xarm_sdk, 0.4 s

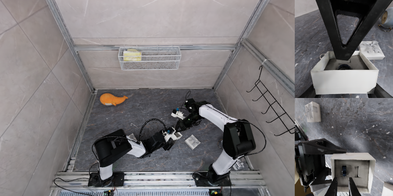R 254 -121 125, -22 59 -78, 43 -66 -62, 20. L 230 -89 84, 51 -75 -42, -83 -56 1, 69. Camera -122 67 901, 64 0 -76, 0 -100 0
right.set_servo_cartesian([253.8, -121.5, 125.3, -141.6, -6.3, 28.5])
right.set_gripper_position(177)
left.set_servo_cartesian([230.5, -88.9, 84.1, 178.5, -64.9, -54.5])
left.set_gripper_position(616)

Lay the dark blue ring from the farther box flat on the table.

right.set_servo_cartesian([254.4, -125.0, 126.3, -144.2, -7.6, 29.1])
right.set_gripper_position(175)
left.set_servo_cartesian([230.5, -88.9, 84.2, 178.5, -65.0, -54.4])
left.set_gripper_position(592)
